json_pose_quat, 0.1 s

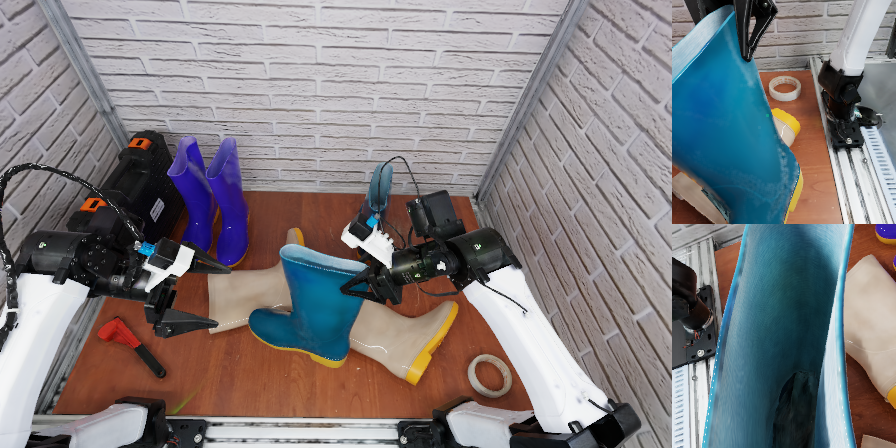R 201 -86 331, 4 83 -56, 94 -23 -26, 37. L 152 133 365, -2 -96 -29, -100 3 -2, 90. Camera -111 -42 868, 64 -3 -77, 0 -100 4
{"right": {"position": [0.201, -0.086, 0.331], "rotation": [0.375, -0.729, -0.497, -0.285], "gripper": 0.037}, "left": {"position": [0.152, 0.133, 0.365], "rotation": [0.422, 0.557, -0.579, 0.420], "gripper": 0.090}}

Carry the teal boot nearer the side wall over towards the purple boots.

{"right": {"position": [0.174, -0.068, 0.348], "rotation": [0.407, -0.629, -0.573, -0.332], "gripper": 0.000}, "left": {"position": [0.154, 0.134, 0.364], "rotation": [0.420, 0.559, -0.578, 0.420]}}
